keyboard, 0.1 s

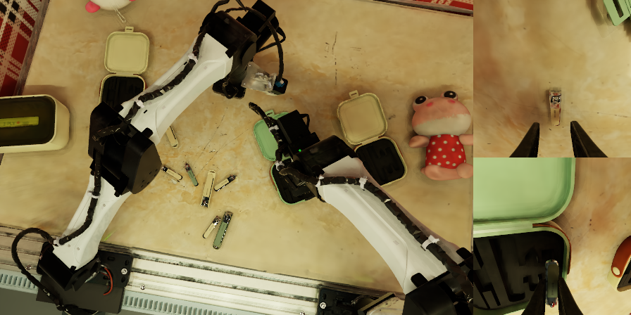R 169 710 92, 24 97 7, 90 -25 35, 11. L -6 711 308, 1 99 11, -27 11 -96, 31. Camera 750, 0 98 18, 100 0 0

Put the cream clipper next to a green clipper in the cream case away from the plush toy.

R> f2 x11 L> f6 s1 x1
